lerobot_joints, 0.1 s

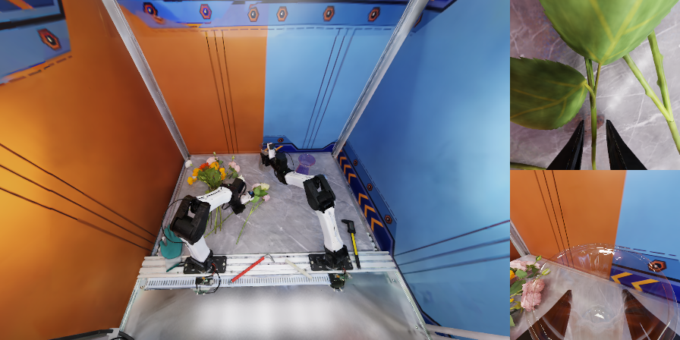R joints 25 134 94 33 2 1, 606 -25 166, 91 39 -11, 39 -92 0, 69. L joints -25 99 58 -41 6 32, 280 147 22, 9 -17 -98, -85 -53 1, 30. Camera -133 59 878, 64 -1 -77, -2 -100 -1
{"right_j1.pos": 25.4, "right_j2.pos": 133.9, "right_j3.pos": 93.7, "right_j4.pos": 33.3, "right_j5.pos": 2.2, "right_j6.pos": 0.8, "right_grip.pos": 74, "left_j1.pos": -25.5, "left_j2.pos": 99.1, "left_j3.pos": 58.4, "left_j4.pos": -41.2, "left_j5.pos": 6.4, "left_j6.pos": 31.6, "left_grip.pos": 32}

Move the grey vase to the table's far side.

{"right_j1.pos": 25.5, "right_j2.pos": 134.4, "right_j3.pos": 93.5, "right_j4.pos": 32.4, "right_j5.pos": 1.3, "right_j6.pos": 0.8, "right_grip.pos": 29, "left_j1.pos": -25.5, "left_j2.pos": 99.1, "left_j3.pos": 58.4, "left_j4.pos": -41.2, "left_j5.pos": 6.4, "left_j6.pos": 31.6, "left_grip.pos": 31}
